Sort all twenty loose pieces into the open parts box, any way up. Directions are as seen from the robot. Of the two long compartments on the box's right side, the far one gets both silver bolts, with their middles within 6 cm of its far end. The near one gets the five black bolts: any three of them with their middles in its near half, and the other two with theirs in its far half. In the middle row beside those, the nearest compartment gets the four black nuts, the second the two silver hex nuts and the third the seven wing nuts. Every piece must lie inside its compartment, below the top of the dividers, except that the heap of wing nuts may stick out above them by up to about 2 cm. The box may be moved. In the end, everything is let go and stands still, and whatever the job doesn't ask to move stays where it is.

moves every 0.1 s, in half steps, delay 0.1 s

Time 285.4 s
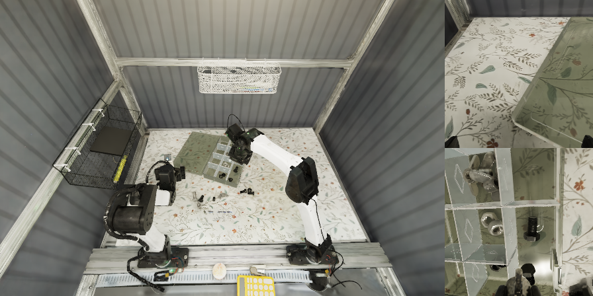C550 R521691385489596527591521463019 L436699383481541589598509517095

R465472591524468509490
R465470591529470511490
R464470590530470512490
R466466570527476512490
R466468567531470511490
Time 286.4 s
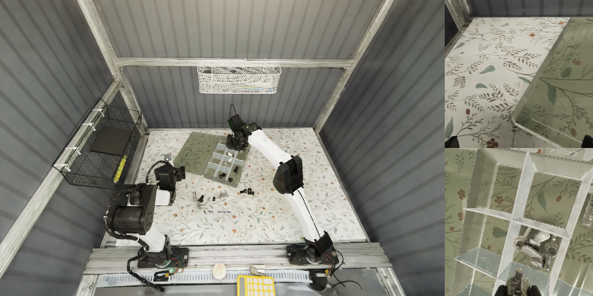C550 R516694408477589539596527494019 L436699383481541589598509517095

R474484522516494507490
R478488520513496507490
R478492517511496505490
R481494517511498505490
R481498517510498504490
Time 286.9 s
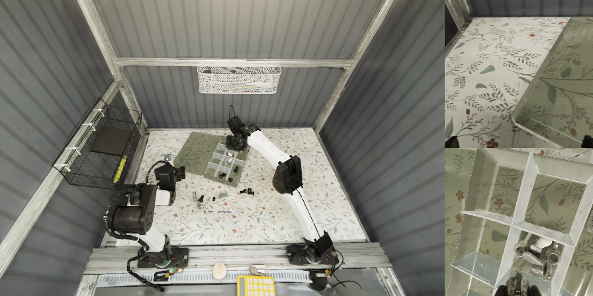C550 R515696409477589539596527495019 L436699383481541589598509517095

R483494517510498504490
R482486519511498505490
R482476519513498507490
R482470519513498507490
R482470519513498507490
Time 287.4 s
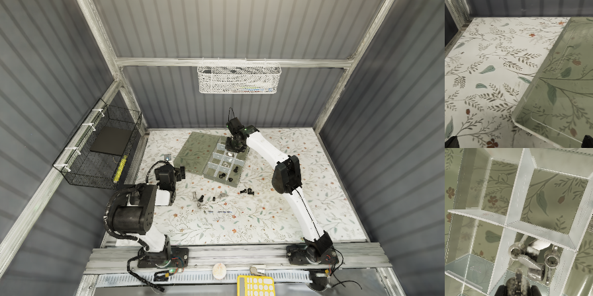C550 R515699409478590538596526494019 L436699383481541589598509517095

R482470519513498507490
R482470519513498507490
R482470519513498507490
R483472517513498507490
R486476514511498505490
R490484507509498503490
R492486503507498501490
R494488500
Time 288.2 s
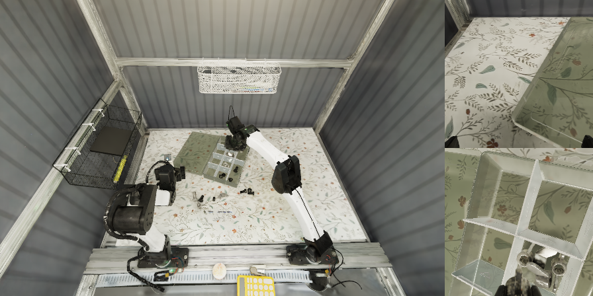C550 R514697412475587542596529496019 L436699383481541589598509517095

R496490499
R497490497
R497488497
R497486497
R497488497
R497488497
R497488497
R497488497
R496488496
R497488497
R497488497
R497488497
R497488497
R496486496
R496484496507498501490
R496502496
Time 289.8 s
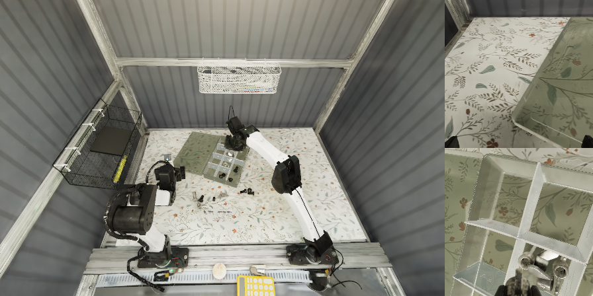C550 R514698412475587542595530496019 L436699383481541589598509517095

R497512494504498501490
R494494500507498501490
R489472506510498504490
R489474506510498504490
R493482502509498503490
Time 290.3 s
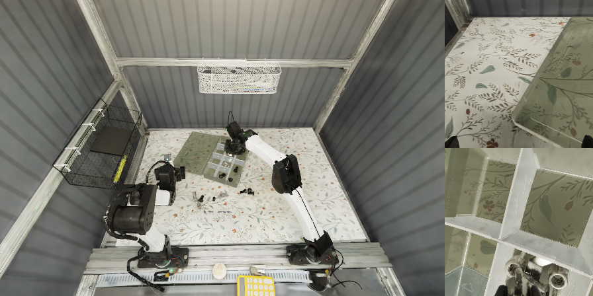C550 R514706411476588540596528495019 L436699383481541589598509517095

R494490500506498503490
R496492496
R494486500504498501490
R493486499
R496482499
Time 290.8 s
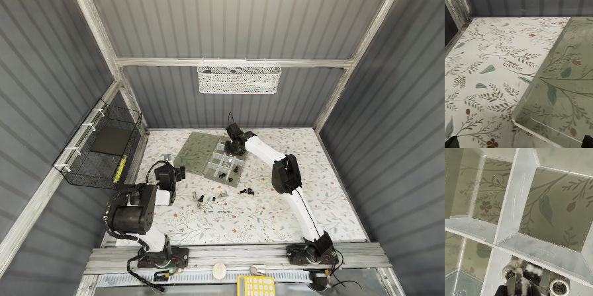C550 R514708411476588540596528495019 L436699383481541589598509517095

R496482499
R494482497
R496482499
R496484499
R494484497
R494484497
R494484497
R494484497
R494484497
R494484497
R494484497
R494484497
R494484497
R494484497
R496484499
R497484497
R497486497
R497486497
R497484497
R497484497
R497484497
R499484499
R499484499
R497484497
R497484497503500500514
R499484499503500500508
R499484499503500500507
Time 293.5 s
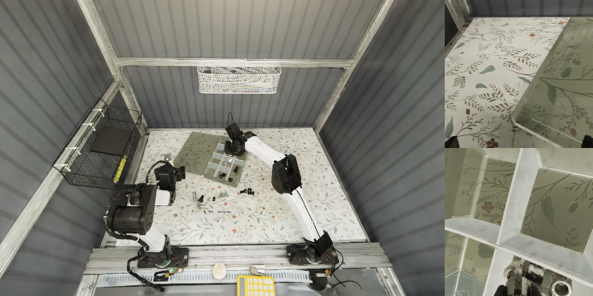C550 R513708412476588541596528496024 L436699383481541589598509517095

R500484497
R501484499
R501484499
R501486499
R503460491503490494500
R504434487501482487500
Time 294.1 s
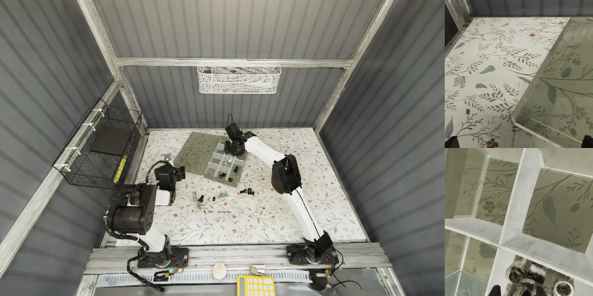C550 R513708412476588541596528496027 L436699383481541589598509517095

R499402475507470481500
R495390465512462479500
R500450428499458466500
R502480402491456461500
R498474398492454462511
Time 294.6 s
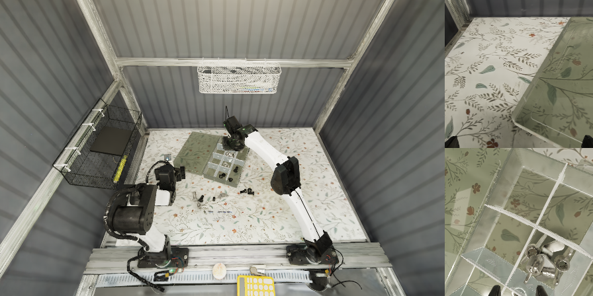C550 R511695408476588541597519516027 L436699383481541589598509517095

R496462397495454465511
R496462397496456466513
R496472397496456469508
R504482424497468475500
R505490425495468476508
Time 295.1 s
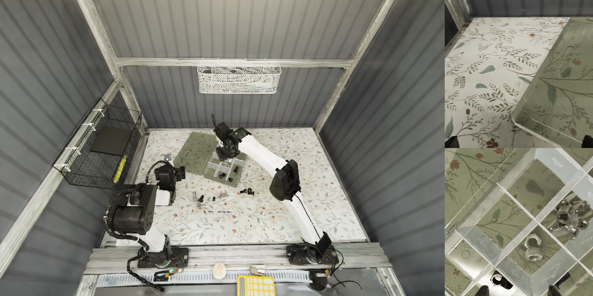C550 R505691389482593533590502543044 L436699383481541589598509517095

R505490425497466475507
R510492435497472477500
R501488426498468479507
R497488419497464477507
R504488435495472482500
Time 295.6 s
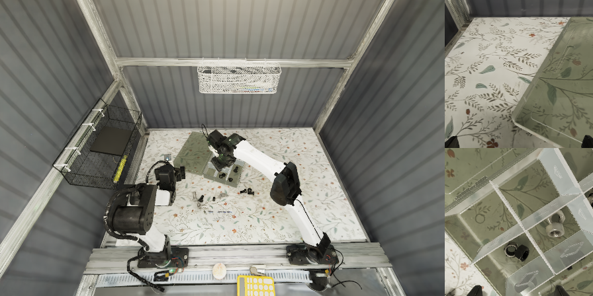C550 R502693377487595528579493561056 L436699383481541589598509517095

R501492429495468482500
R504498421495466479500
R510496435495472482500
R503494428494468480500
R501496424494466480500
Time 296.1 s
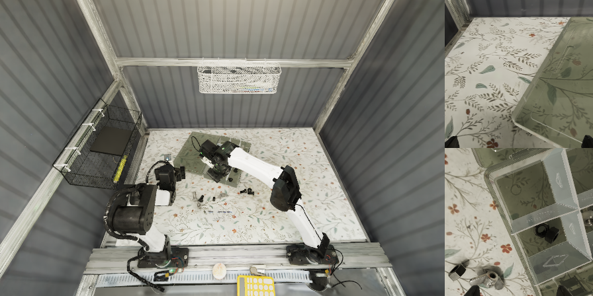C550 R498694364491597524564488576058 L436699383481541589598509517095

R510496438494472480500
R510512432491470478500
R511526430490468476500
R514530439490474476500
R507526435488470478500
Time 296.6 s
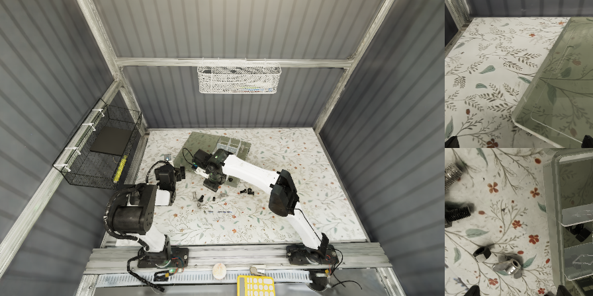C550 R494696353494598520546485588058 L436699383481541589598509517095

R500516439487468482500
R503514453488474486500
R506520459485468483500
R512530462485460481500
R514540471485468481500
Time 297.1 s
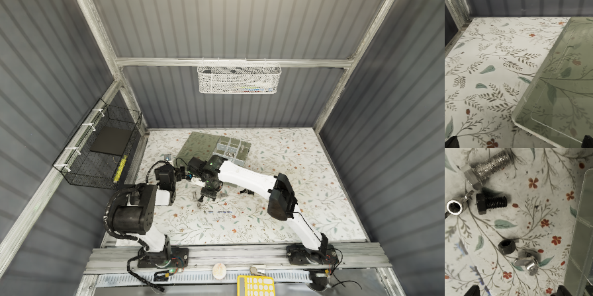C550 R491697346494598517528485595058 L436699383481541589598509517095

R515546476487480482500
R517548483490490485500
R518546487491496486500
R518544487493500487500
R517544488493500487500
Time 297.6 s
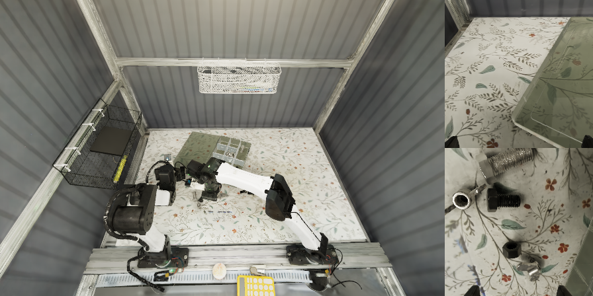C550 R491701344497599515518486597058 L436699383481541589598509517095

R517546491494502486500
R517544491494502486500
R520542488494502486500
R522536488494502486500
R522532488494502486500
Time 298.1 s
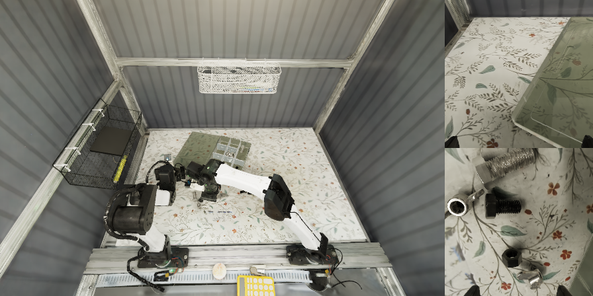C550 R490703345497599515518486597058 L436699383481541589598509517095

R521526490494502486500
R520526488494502486500
R521526487494502486500
R520524488493502487500
R518524490494502489500
R520524488494502489500
R520524488494502489500
R522524488493502487500
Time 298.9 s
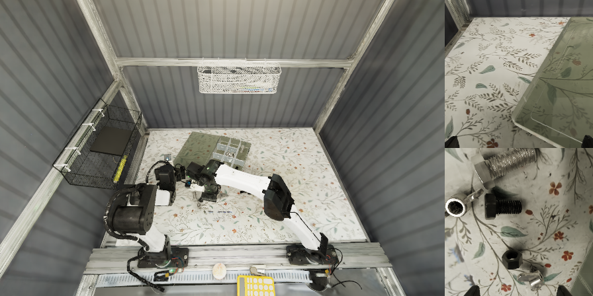C550 R490704345497599515518486597058 L436699383481541589598509517095

R522524488493502487500
R522522488493502487500
R522522488493502487500
R522522488493502487500
R521522487493502487500
R520522488493502487500
R518522490494502489500
R518520490494502489500
R518516490494502489500
R518516490496502490500
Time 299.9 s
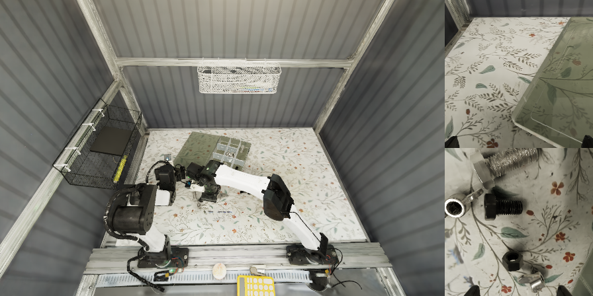C550 R490705345498599515518486597058 L436699383481541589598509517095

R518516490496502490500
R517516491496502490500
R517516491496502490500
R517516491496502490500
R520524491483496492500
R522532494470490494500
R520544494469488495500
R516546498474490498500
R513540498482494499500
R506534494486494500500
